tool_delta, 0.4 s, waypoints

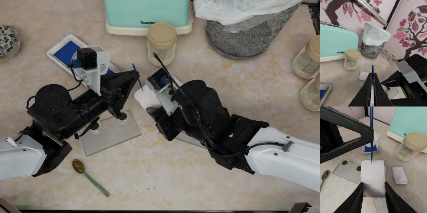R 9 576 279, -57 59 58, 71 0 70, 44. L -48 512 319, 74 3 67, 63 -38 -68, 2. Camera 695, 2 90 43, 100 -3 0

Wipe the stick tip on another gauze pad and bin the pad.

R501501497499500500490 L530499486505504501498
